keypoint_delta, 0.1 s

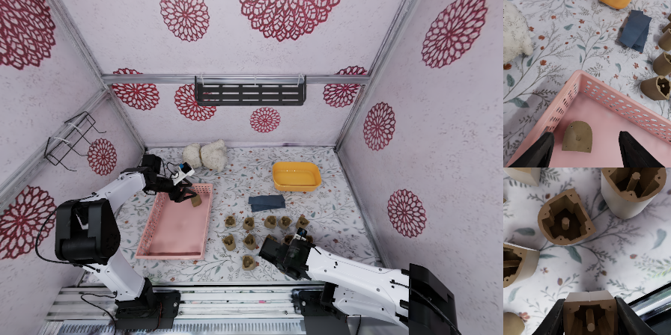R 131 743 176, 10 96 26, 87 4 -49, 44. L -261 683 446, 67 69 27, 49 -13 -86, 62. Camera 799, 0 77 64, 100 0 0

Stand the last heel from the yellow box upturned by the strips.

R506517503535498500508491513 L497521500491510499505497497
